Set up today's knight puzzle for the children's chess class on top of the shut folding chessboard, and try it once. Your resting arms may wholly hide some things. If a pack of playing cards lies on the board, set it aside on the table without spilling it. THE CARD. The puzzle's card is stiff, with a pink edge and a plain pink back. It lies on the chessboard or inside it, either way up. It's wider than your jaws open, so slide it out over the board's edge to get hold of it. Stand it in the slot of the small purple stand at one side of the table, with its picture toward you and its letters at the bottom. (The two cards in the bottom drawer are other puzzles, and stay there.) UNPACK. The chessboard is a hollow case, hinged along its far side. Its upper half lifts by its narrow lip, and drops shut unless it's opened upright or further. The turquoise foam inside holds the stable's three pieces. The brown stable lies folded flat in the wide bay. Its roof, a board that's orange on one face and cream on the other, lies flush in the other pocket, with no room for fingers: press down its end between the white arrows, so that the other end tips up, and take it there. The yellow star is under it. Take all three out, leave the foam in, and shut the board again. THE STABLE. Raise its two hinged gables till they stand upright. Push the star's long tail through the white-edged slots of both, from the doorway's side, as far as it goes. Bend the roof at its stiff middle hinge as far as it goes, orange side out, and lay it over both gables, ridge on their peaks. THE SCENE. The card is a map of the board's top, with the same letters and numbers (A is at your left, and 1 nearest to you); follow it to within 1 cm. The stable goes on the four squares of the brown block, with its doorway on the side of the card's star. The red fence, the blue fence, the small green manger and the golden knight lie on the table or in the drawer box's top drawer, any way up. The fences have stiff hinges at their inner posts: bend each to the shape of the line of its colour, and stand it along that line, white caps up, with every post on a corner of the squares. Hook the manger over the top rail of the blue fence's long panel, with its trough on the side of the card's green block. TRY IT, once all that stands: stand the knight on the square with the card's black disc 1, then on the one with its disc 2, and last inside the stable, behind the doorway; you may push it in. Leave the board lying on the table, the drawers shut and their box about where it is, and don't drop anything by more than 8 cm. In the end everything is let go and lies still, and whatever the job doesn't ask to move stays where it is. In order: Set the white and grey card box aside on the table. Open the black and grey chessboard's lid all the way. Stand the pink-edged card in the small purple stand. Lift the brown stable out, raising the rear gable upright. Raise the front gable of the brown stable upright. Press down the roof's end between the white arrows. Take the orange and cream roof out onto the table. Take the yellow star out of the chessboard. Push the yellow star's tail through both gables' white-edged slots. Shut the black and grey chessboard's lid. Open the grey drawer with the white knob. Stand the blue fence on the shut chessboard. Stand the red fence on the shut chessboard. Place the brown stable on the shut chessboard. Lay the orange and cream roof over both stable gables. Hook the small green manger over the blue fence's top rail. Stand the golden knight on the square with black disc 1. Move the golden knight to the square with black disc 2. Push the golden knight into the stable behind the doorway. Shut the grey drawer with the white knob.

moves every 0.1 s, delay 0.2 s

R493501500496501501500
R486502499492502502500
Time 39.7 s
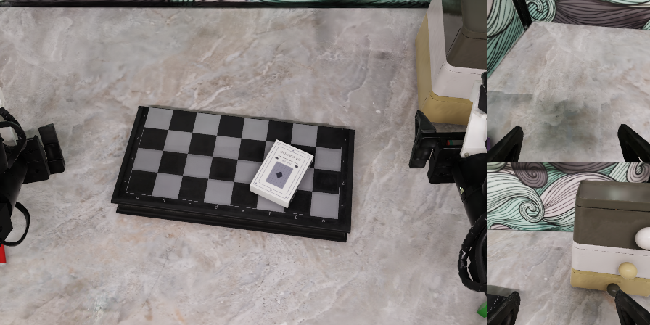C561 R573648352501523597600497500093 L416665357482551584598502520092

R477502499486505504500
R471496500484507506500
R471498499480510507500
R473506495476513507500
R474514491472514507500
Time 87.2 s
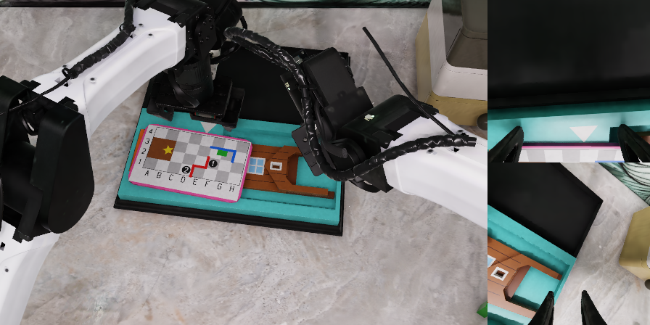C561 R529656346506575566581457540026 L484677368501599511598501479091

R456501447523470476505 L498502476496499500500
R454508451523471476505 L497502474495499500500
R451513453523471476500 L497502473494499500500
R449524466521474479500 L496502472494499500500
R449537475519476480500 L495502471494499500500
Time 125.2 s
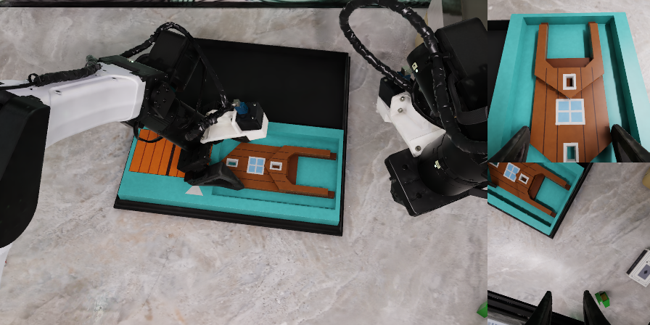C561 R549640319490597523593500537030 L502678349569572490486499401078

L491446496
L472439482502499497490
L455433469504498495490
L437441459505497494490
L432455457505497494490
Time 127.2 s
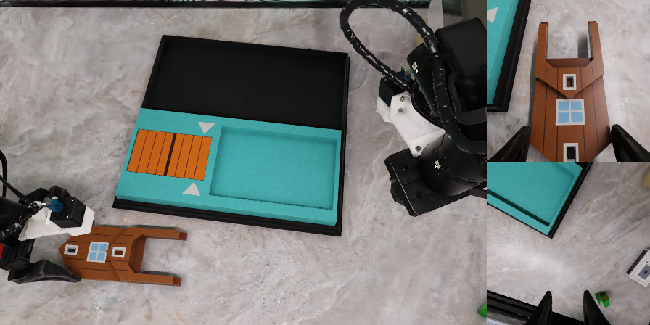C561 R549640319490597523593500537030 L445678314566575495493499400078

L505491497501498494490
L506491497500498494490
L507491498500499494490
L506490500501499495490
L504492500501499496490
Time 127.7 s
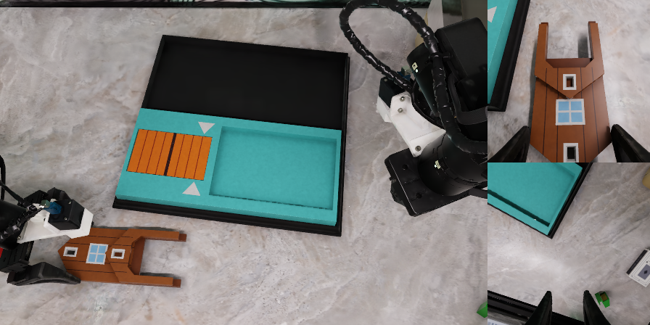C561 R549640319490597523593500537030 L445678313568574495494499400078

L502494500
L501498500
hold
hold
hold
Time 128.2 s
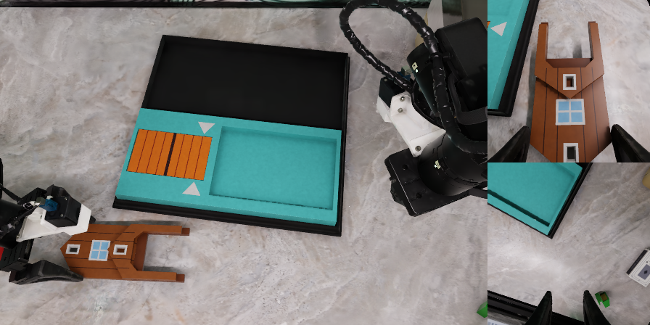C561 R549640319490597523593500537030 L446675313570571496494500400078

L501499500500502505490
L502497500500503509490
L502495501501505516490
L501493503501505521490
L498493506501505525490
L496494509502503526490
L495495509502502527490
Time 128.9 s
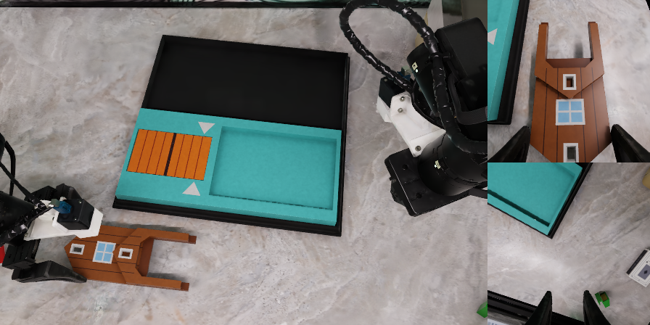C561 R549640319490597523593500537030 L449672312561579493487501401078

L494495508503502528490
L494494509504502528490
L494493511506502528490
L495493512507501528490
L495492513508501528490
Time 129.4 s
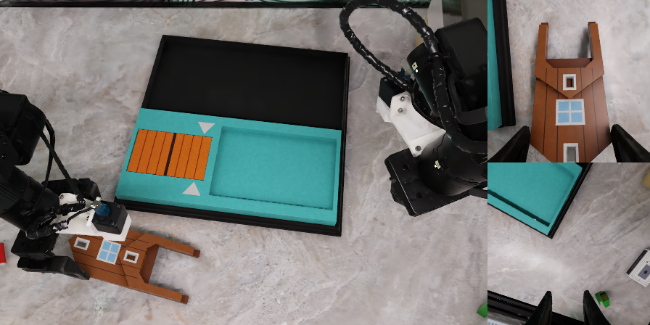C561 R549640319490597523593500537030 L451670312538592490478498402078

L495492513509501529490
L494493512510501530490
L494494512510501530490
L493495511510501530490
L493496512511500530490
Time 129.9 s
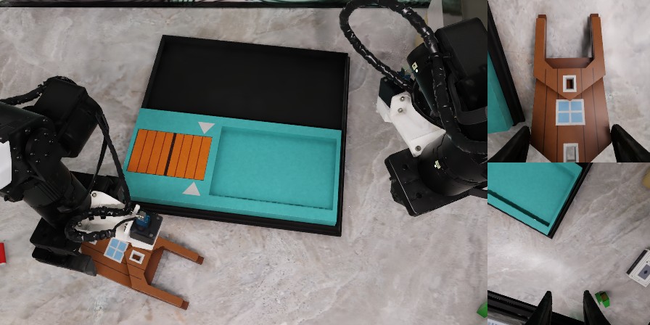C561 R549640319490597523593500537030 L455667312513599495470499404078

L494498511511501530490
L495498511512501530490
L495497512512501529490
L496496512514502529490
L497496512514502529490
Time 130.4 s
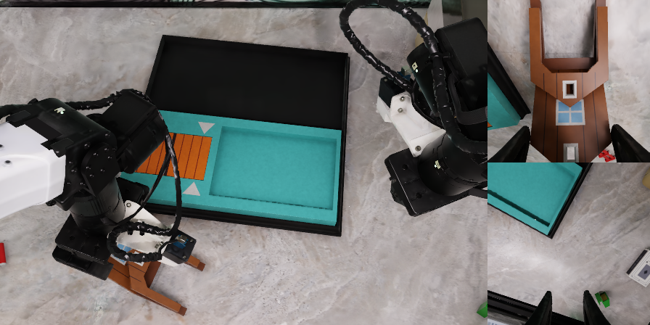C561 R549640319490597523593500537030 L458666311486599502464497407078

L498495511515503529490
L498495512516503528490
L498495511517504528490
L499494511518505528490
L499494511518505528490
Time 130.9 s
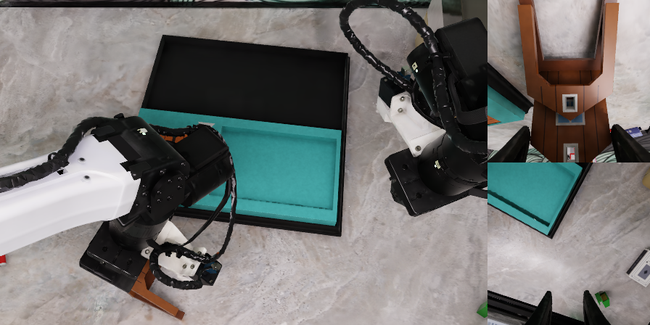C561 R549640319490597523593500537030 L461666310462592512460495409078

L500493511519506528490
L499492511517505524490
L497491512516505521490
L495490513514505516490
L495490514513505514490
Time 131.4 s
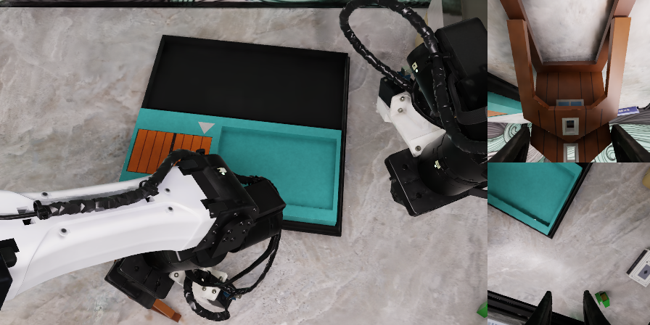C561 R549640319490597523593500537030 L464667308443579523457495410078

L496491514511505512490
L497492515510505510490
L498495515510505509490
L498499515510505508490
L498502515510505508490
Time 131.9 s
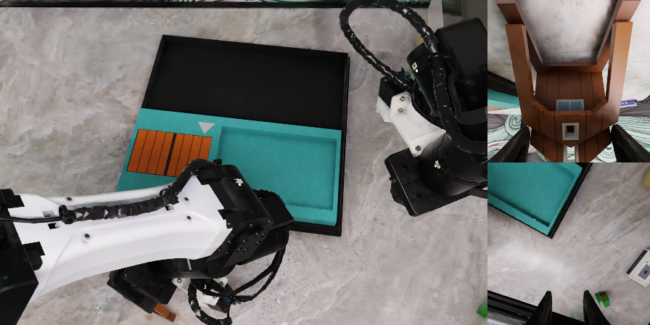C561 R549640319490597523593500537030 L463667308439576525457495410078

L498505515509505508490
L498505515509506508490
L498505515509506508490
L498503515509505507490
L499503514509505507490
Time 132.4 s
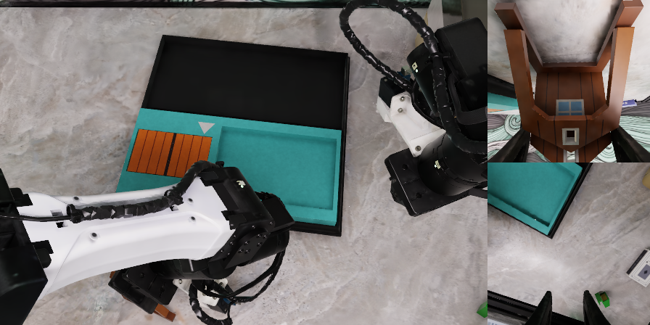C561 R549640319490597523593500537030 L463668308438575525457495410078

L499503514509505507490
L499503514509505507490
L499503514509505507515
L499502513508505506515
L500502510506503503514
L500498510506503502500
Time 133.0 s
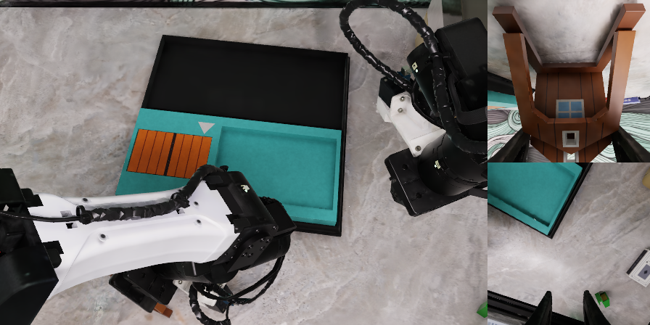C561 R549640319490597523593500537030 L463669309436571528455496411091

L501495509506503501500
L500496506504502501500
L500497504503501501500
L500498502
hold
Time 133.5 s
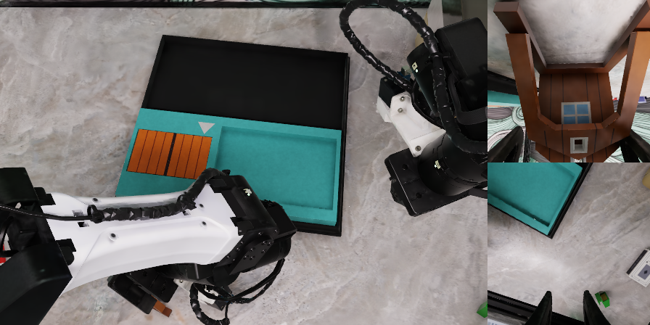C561 R549640319490597523593500537030 L463669311436569533453499412091

hold
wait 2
L501501498497500495500
L503503498494500490500
L504505496492500486500
L507503495491500482500
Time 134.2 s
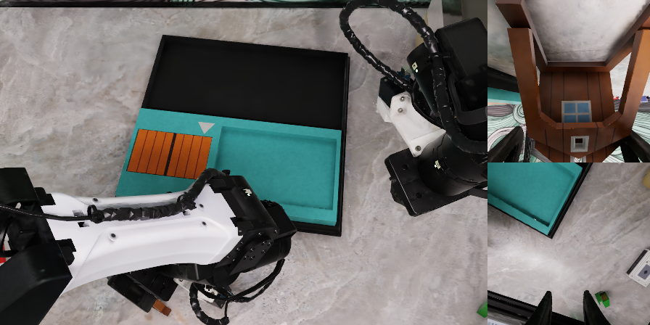C561 R549640319490597523593500537030 L463670311436569534453500412091

L508503496490500480500
L510504496490500479500
L511506495489501479500
L512506494489501479500
L513505494489501478500
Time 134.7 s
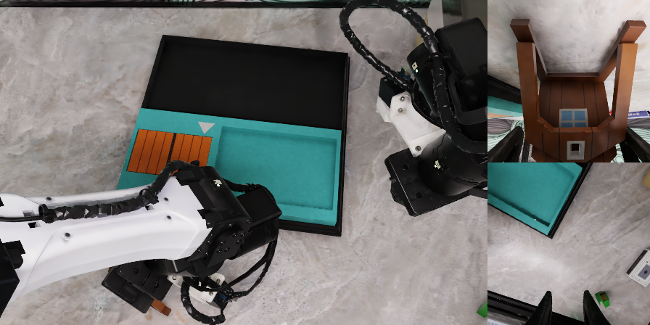C561 R549640319490597523593500537030 L464671310450582527453500412091

L513505495489501478500
L514504495489502478500
L515504496490502477500
L516503495490503477500
L517502496490503476500
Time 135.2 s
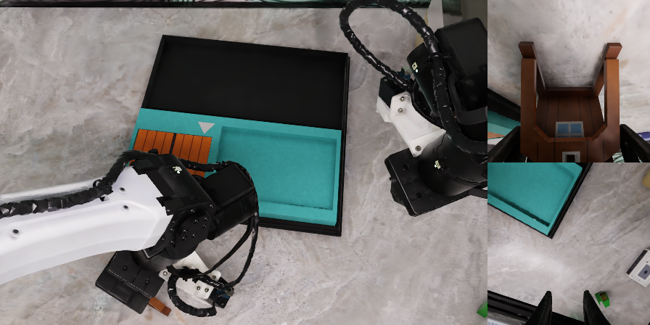C561 R549640319490597523593500537030 L465674308466593516454499411091

L517501497492503479500
L516500497493502481500
L515499498495502484500
L513498498496502486500
L512496500498502489500
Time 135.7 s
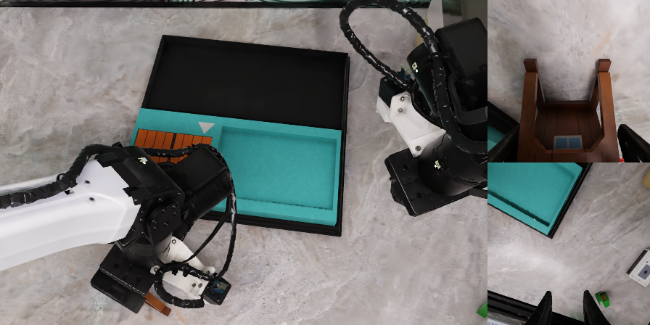C561 R549640319490597523593500537030 L466676307482598507453498412091

L510495500499502490500
L509495501499501492500
L508495501499501492500
L507495501500501494500
L506497501500501496500
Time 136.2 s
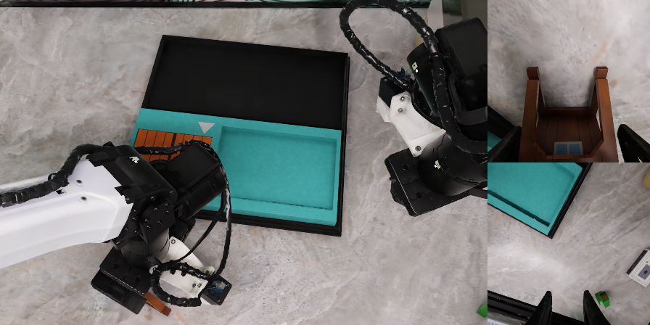C561 R549640319490597523593500537030 L468676306488599505452499412091

L503499500500501498460
L501500500500500499460
L500500500500500500460
L500500500500500500460
L500500500500500500460
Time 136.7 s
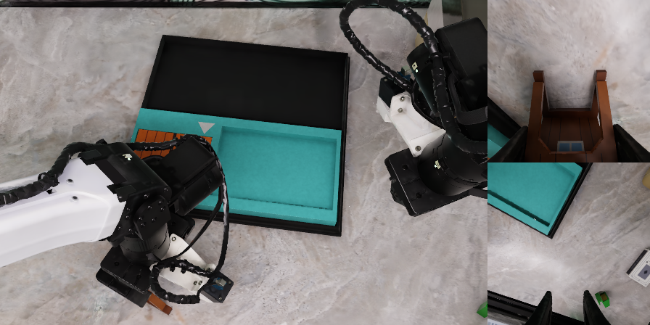C561 R549640319490597523593500537030 L469675307491599505451500413078

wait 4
L502499499502500504490
L504498498505500509490
L504497498507500513490
L504496498508499516490
L502496501509497518490
L499496502510497519490
